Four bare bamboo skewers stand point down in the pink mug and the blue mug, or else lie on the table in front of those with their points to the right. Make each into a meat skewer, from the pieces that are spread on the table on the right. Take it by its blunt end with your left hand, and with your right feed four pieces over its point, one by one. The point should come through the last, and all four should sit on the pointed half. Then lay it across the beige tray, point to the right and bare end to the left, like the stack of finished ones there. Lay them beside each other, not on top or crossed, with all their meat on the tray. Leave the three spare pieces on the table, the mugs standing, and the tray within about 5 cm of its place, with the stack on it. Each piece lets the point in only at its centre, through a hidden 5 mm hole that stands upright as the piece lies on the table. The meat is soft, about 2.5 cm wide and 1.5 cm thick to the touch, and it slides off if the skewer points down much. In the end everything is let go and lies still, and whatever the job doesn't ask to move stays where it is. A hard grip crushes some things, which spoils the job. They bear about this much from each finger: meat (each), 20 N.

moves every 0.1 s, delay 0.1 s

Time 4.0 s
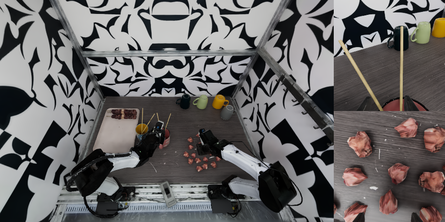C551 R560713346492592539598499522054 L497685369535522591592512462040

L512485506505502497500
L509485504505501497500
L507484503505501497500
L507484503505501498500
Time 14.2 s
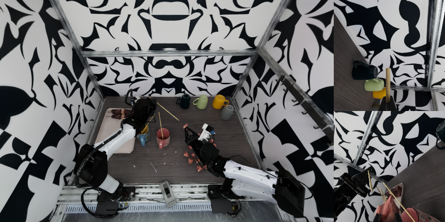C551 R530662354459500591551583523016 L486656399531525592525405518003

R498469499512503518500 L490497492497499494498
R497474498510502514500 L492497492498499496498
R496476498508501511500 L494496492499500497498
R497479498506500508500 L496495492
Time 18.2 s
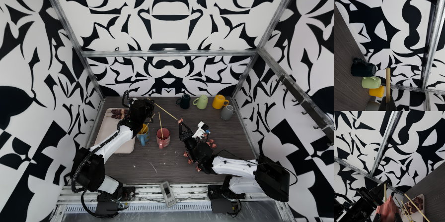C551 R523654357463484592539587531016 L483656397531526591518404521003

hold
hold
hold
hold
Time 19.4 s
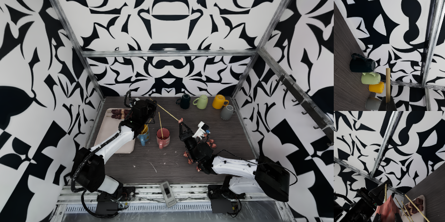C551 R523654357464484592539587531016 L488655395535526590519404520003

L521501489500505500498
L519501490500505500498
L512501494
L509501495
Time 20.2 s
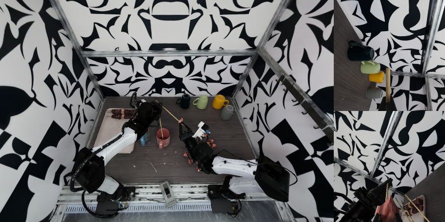C551 R523654357464484592539587531016 L497655390542526587521404518003

L509501495500502500498
L507501496
L505501497
L503501499
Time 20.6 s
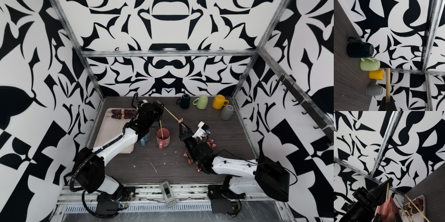C551 R523654357464484592539587531016 L499655389544526586521404518003

L502501499
L502501499
L502501499
hold
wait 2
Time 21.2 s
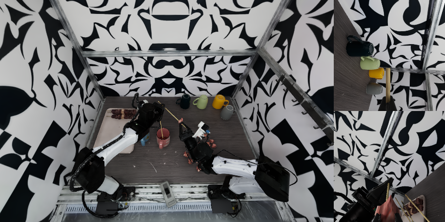C551 R523654357464484592539587531016 L500655389544526586521404518003

hold
R500500500500500500537
R500501500500500500537
R508498498500500500520
R517496496
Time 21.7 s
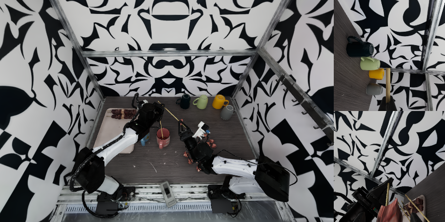C551 R523654357464484592539587531052 L499655389544526586521404518003

R530496493499499497500
R541499491497498494500
R540518491492496486500 L497501502
R532537492487492478500 L494500504500499500498
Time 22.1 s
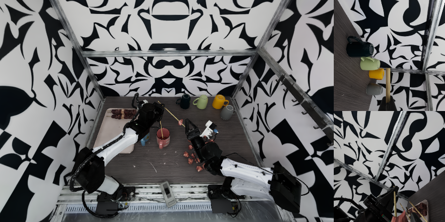C551 R533647355465480592536587533052 L499655389544526586521404518003

R516561495483489471500 L487501508500497500498
R505578497480488467500 L481501511500495500498
R497586497478487466500 L474501514500494500498
R497584496479486467500 L472501515499493500498
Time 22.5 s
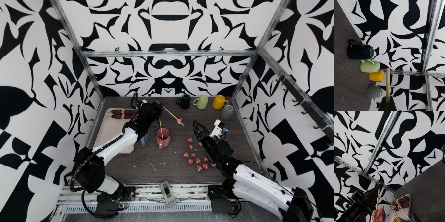C551 R541654354458496591550582527052 L496655390541525587521404518003

R501576495482487469500 L474501514499494500498
R502572493483487470500 L477501512499494500498
R501571493484487471500 L480501510499495500498
R502570493484488471500 L483501508499496500498
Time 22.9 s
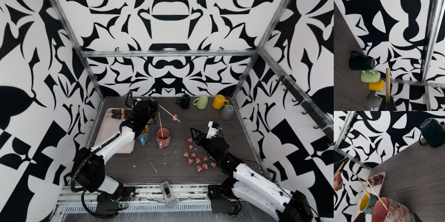C551 R542672355452523584569570520052 L489655395535525590519404520003

R504566494485488472500 L486501507499497500498
R505561494486488473500 L488501506
R506555495487488473500 L492501504
R505548495488488474500 L495501503
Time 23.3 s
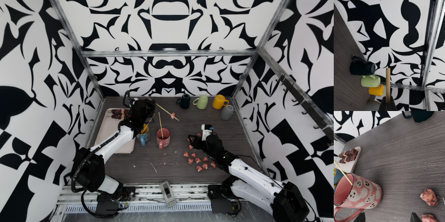C551 R542691354453550573583552518052 L485655396532525591519404520003

R504538497489489475500 L497501501
R505534497489489476500 L498501501
R507531497488489475500 L498501501
R508529495488490475500
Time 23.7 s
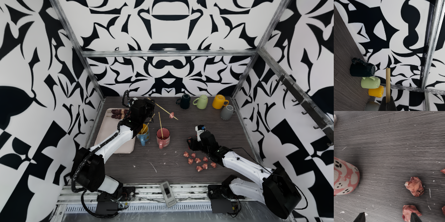C551 R542704354461570559592532523052 L484655397531525592518404520003

R509522494491493481500 L500502500
R510521493491493480500 L500503500
R510520492490493480500 L500503500
R508518493491493482500 L500502500
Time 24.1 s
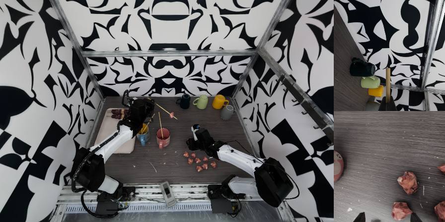C551 R542709355470581550594518528052 L484655397532526591518404521003

R510517492491494482500
R512517491491494482500
R511516491491495483500
R511516491492496486500
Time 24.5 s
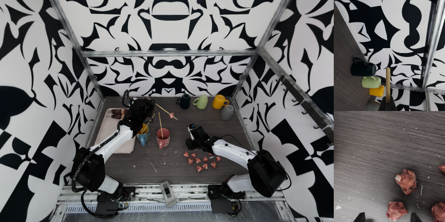C551 R542712355478587544594507532052 L484656397532526591519404521003

R511516490494497488500
R511514491495498491500
R510510492496499493500
R509507493497499494500
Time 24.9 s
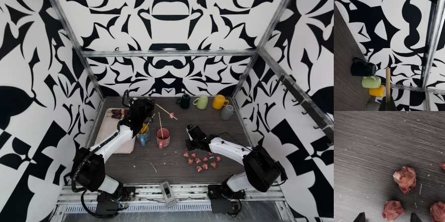C551 R543715355483590540594503534052 L484656397532526591519404521003

R508506494497499495500
R508506494497499495500
R508506493497500496500
R507505494497500496500
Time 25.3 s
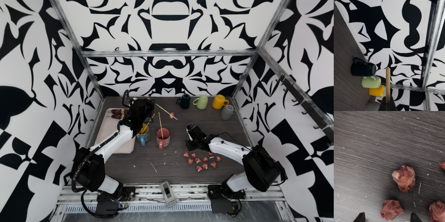C551 R544715354484591540594501535052 L484656397532526591519404521003

R505504496498500497500
R503503497
R502501499
hold
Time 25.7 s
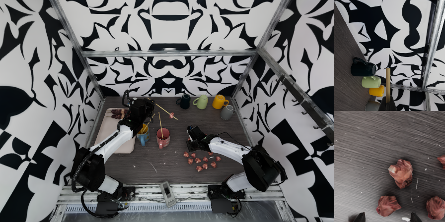C551 R545716353487592538594499535052 L484656397532526591519404521003

hold
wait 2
R499504500500500501495
R499508501500500501495
R499513501500500501495
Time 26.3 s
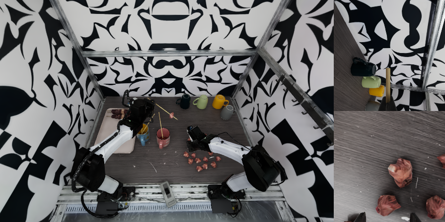C551 R545716353487592538594499535050 L484656397532526591519404521003

R499517501500500501495
R500518499500500501495
R501518498500500501495
R500514499501500501495
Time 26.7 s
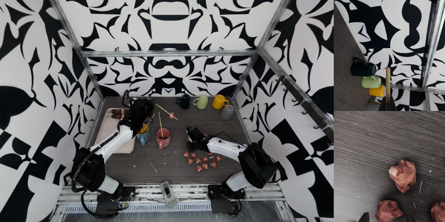C551 R545720353487592537594499535043 L484656397532526591519404521003

R500512500501500501495
R500509499501500501495
R501507498500500501495
R502506497500500500495
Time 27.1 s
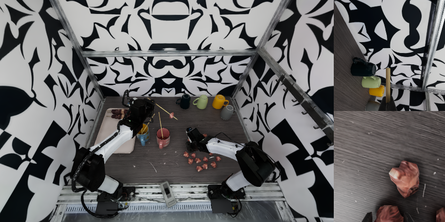C551 R545722354487591538594499535036 L484656397532526591519404521003

R502506497500500500495
R502506497500500500495
R502506497500500500495
R502505497499500500495
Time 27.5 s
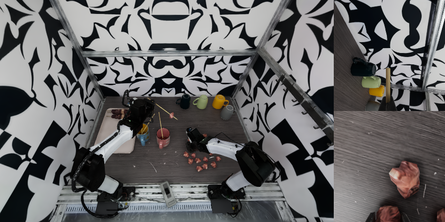C551 R545722354487591538594499535029 L484656397532526591519404521003

R500503499500500500495
R500501500500500500495
R500501500500500500495
R500492499500501501495
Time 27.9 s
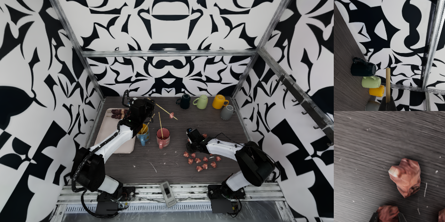C551 R545723353487591538594499535022 L484656397532526591519404521003

R499483499500501502495
R497470499503503507495
R495457500506504512495
R491447502510507518495
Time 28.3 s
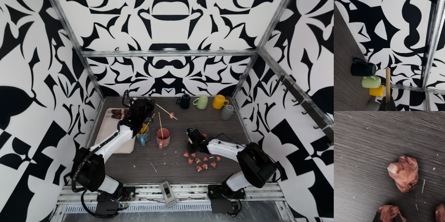C551 R545721353486591539594500534017 L484656397532526591519404521003

R490447502511509522495
R490452499510510524495
R490455498509510525508
R488453500510510527500
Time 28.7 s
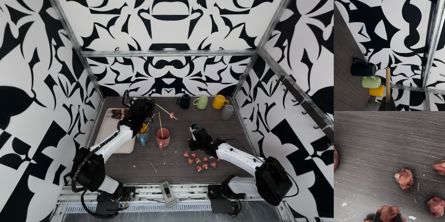C551 R543706353473581552595513528017 L484656397532526591519404521003

R486449503512510528500
R484447503513510528500
R483446503514510529500
R483444504514510529500
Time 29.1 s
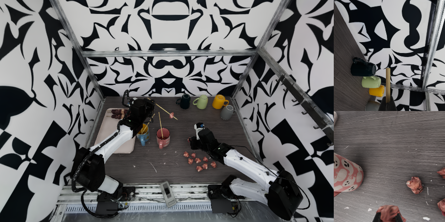C551 R540694353461568563592532522017 L484656397532526591519404521003

R485443505515511529500
R486441506516511529500
R486440506516512530500
R487439507516512530500
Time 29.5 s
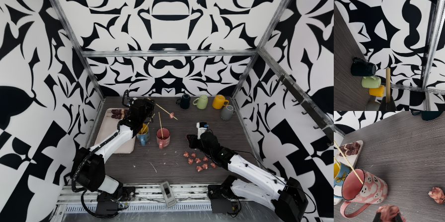C551 R535681352452547574583552520017 L484656397532526591519404521003

R488438508517513531500
R490440508517513532500
R491442507517513532500
R492447507517513532500
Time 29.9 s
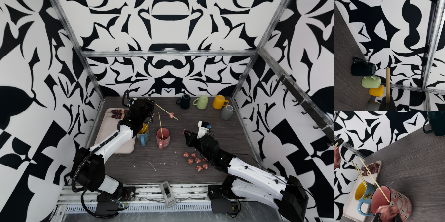C551 R530671353451528582572566521017 L484656397532526591519404521003

R492451507517513532500
R494456506517513533500
R496456505518513534500
R498457504516511531500
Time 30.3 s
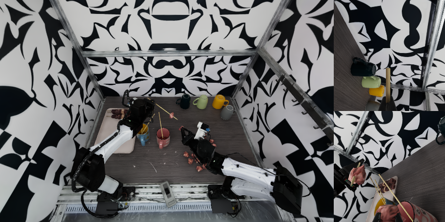C551 R525665355455508589559577523017 L484656397532526591519404521003

R501458503514509528500
R503459501512507524500
R502466500510505519500
R499473500507503514500
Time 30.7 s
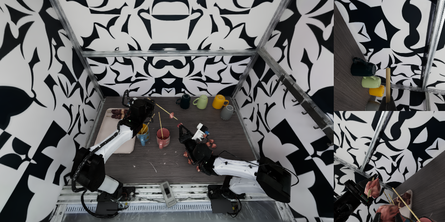C551 R523660356463491593547584527017 L484656397532526591519404521003

R499477500505502510500
R499478499504501508500
R500478499504500507500
R499479500504500507500
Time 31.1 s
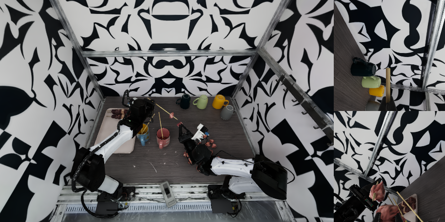C551 R523659356466487593544586528017 L484656397532526591519404521003

R499480500504500506500
R499480500503500506500
R498483500503500505500
R499489499502500503500
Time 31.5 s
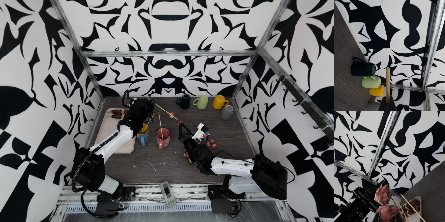C551 R523656356467484593541587529017 L484656397532526591519404521003

R500494499
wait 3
L503500498
L507500497500501500498
L510500495500502500498
L513500494500503500498
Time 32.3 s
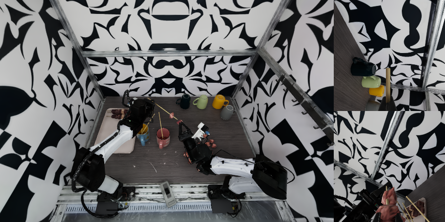C551 R523654356467482593539587530017 L484656397532526591519404521003

L517500492500504500498
L519500491500504500498
L521500489500505500498
L520500489500505500498
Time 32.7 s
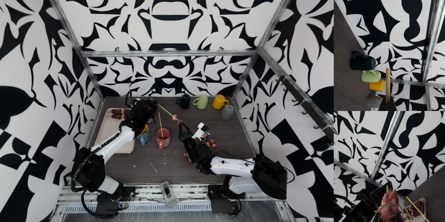C551 R523654356467482593539587531017 L490656394537526589520404520003

L517500491500504500498
L510500494
L508500495
L508500495500502500498
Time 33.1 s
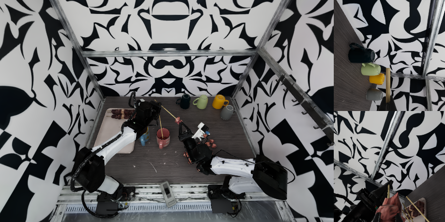C551 R523653356467482593539587530017 L495655392541526588520404519003

L509500494
L509500494500502500498
L509500494
L509500494500502500498
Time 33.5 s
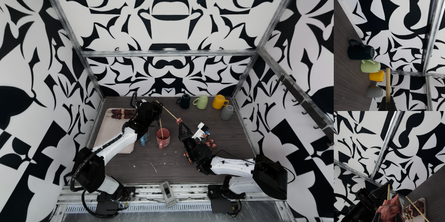C551 R523654356467482593539587530017 L497655390543526587521404519003

L507500496
L503500497
L502500499
hold
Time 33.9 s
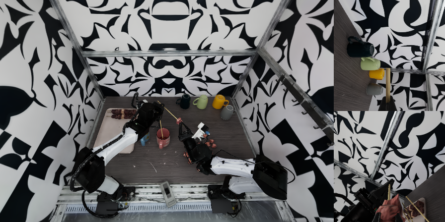C551 R523654356467482593539587530017 L499655389544526586521404519003

hold
hold
hold
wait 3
R500500500500499501536
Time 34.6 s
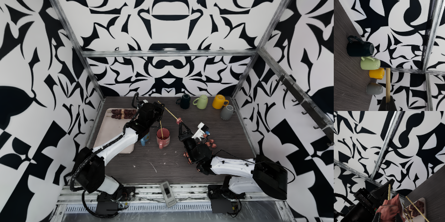C551 R523654356467482593539587530017 L499656389544526586521404519003

R499500500500499501536
R503503492500499501520
R507505484
R512512473498499498500
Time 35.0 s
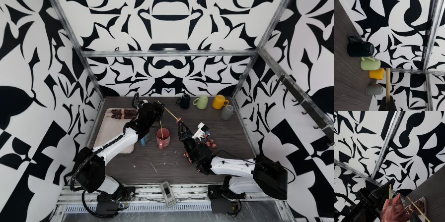C551 R522653355466482592538587531052 L499656389544526586521404519003

R518522467497500494500
R516522477497501493500
R514533481493500486500 L497500501
R513543482489498480500 L494500503501499500498
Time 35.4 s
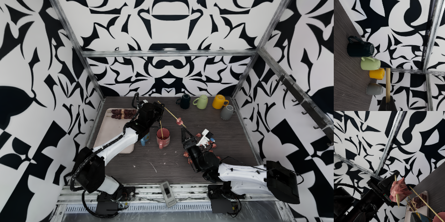C551 R526653345464482591536587532052 L499656389544526586521404519003

R509543484490498481500 L494500503
R509552495488497478500 L488500506500497500498
R507566505486496473500 L481501510500495500498
R509573511484494470500 L474501513500494500498
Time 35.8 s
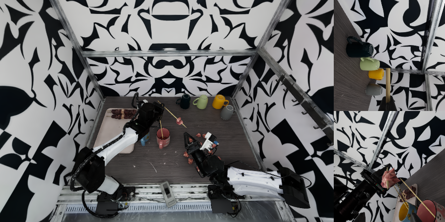C551 R529658341459492591546584528052 L498655390543526586521404518003

R511573514483492470500 L471501514500493500498
R505560508485492477500 L479501510500495500498
R503560507484490478500 L482501508500496500498
R504558508484489477500 L483501507500496500498
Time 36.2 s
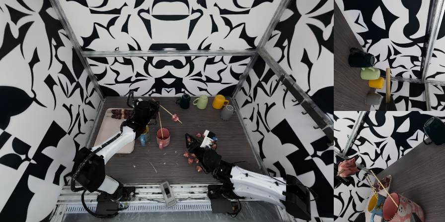C551 R534672346457513589563575520052 L491655394537526589519404520003

R505547508488492482500 L485501506500497500498
R504547510487491480500 L485501506500497500498
R503545511487489480500 L486501505500497500498
R504536511489492484500 L489501504
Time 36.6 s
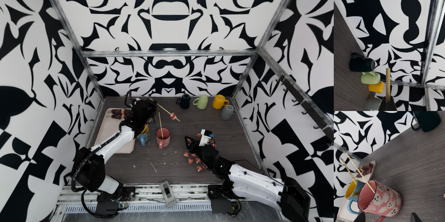C551 R536685350455532584575564516052 L487655396534526590519404520003

R504534511489491484500 L490501503
R503535512489489482500 L491501503500498500498
R504529512491492486500 L492501502
R506531512490491484500 L494501502
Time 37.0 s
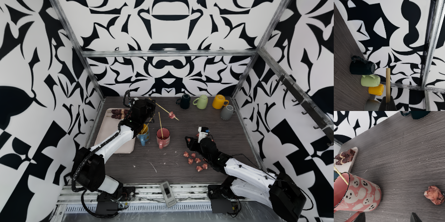C551 R539694355458548576584552514052 L485655396533526591518404521003

R506532511488490482500 L495501501
R507533515486490479500 L495501501
R509535513485490477500 L495501501
R509534508484489476500 L495501501
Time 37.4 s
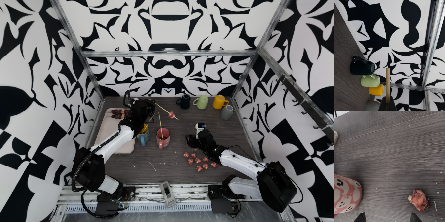C551 R541702361463563568591538515052 L485655397532526591518404521003

R510533504484489476500 L495501501
R509527500487492482500 L497501500
R511527498487493481500 L499502499
R512526497486494481500 L500502499
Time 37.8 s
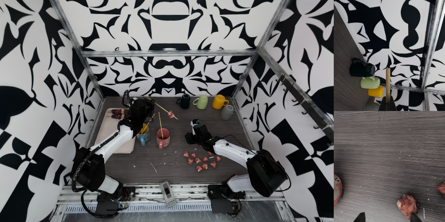C551 R541707364470577557595522521052 L484655397531525591518404521003

R511523499487495483500 L500502499
R512522498488496484500 L500502499
R515522496488497483500 L500503499
R515522497488498484500 L500502499
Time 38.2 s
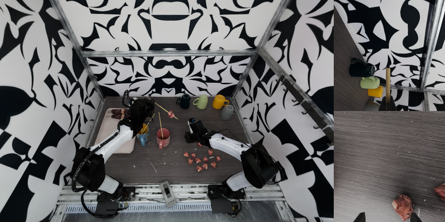C551 R541710366477585548596511526052 L484655397531525592518404520003

R514522497490499486500 L500502499
R514522497492499489500
R514521496493500492500
R512517496494501494500
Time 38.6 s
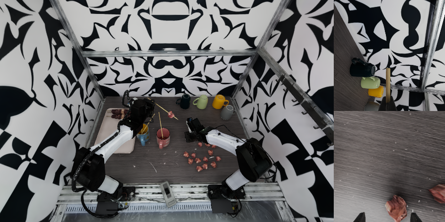C551 R543713366485589543596503528052 L484655397531525591518404521003

R510513497495501495500
R509512497496501496500
R508512497496502496500
R509513496496502496500
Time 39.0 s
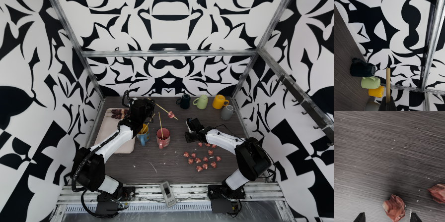C551 R543713366486590542596502529052 L484655397531526591518404521003

R508511496496502497500
R506507497497502498500
R503504498
R501502498
